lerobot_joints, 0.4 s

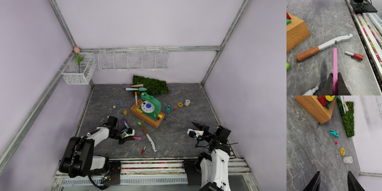R joints -31 33 17 -28 -54 -99, 221 -284 129, 78 45 -43, 57 -25 78, 42. L joints -14 77 27 -27 58 76, 170 128 69, -5 -85 -52, -100 5 0, 6. Camera -113 59 888, 63 -1 -78, -2 -100 0
{"right_j1.pos": -31.3, "right_j2.pos": 33.4, "right_j3.pos": 16.7, "right_j4.pos": -28.2, "right_j5.pos": -54.3, "right_j6.pos": -99.3, "right_grip.pos": 46, "left_j1.pos": -14.5, "left_j2.pos": 76.7, "left_j3.pos": 26.8, "left_j4.pos": -27.4, "left_j5.pos": 57.7, "left_j6.pos": 76.4, "left_grip.pos": 6}

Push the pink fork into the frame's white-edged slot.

{"right_j1.pos": -31.3, "right_j2.pos": 33.4, "right_j3.pos": 16.7, "right_j4.pos": -28.2, "right_j5.pos": -54.3, "right_j6.pos": -99.3, "right_grip.pos": 47, "left_j1.pos": -27.0, "left_j2.pos": 63.5, "left_j3.pos": 19.7, "left_j4.pos": 3.3, "left_j5.pos": 40.5, "left_j6.pos": 30.8, "left_grip.pos": 0}
